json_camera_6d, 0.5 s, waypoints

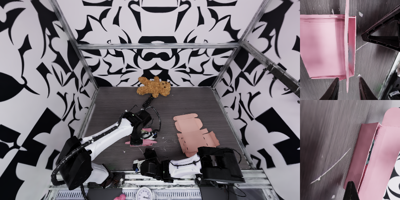R -19 321 725, -37 -25 89, -27 -89 -36, 0. L -76 247 693, -1 63 78, 4 78 -63, 34. Camera 802, 0 -62 -78
{"right": {"position": [-0.019, 0.321, 0.725], "rotation": [-0.888, 0.373, -0.268, -0.267, -0.895, -0.358], "gripper": 0.000}, "left": {"position": [-0.076, 0.247, 0.693], "rotation": [0.999, -0.026, 0.032, 0.040, 0.776, -0.629], "gripper": 0.034}}

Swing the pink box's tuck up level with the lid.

{"right": {"position": [-0.019, 0.321, 0.725], "rotation": [-0.889, 0.372, -0.268, -0.267, -0.895, -0.358], "gripper": 0.000}, "left": {"position": [-0.075, 0.257, 0.711], "rotation": [0.999, -0.029, 0.028, 0.040, 0.775, -0.631], "gripper": 0.029}}
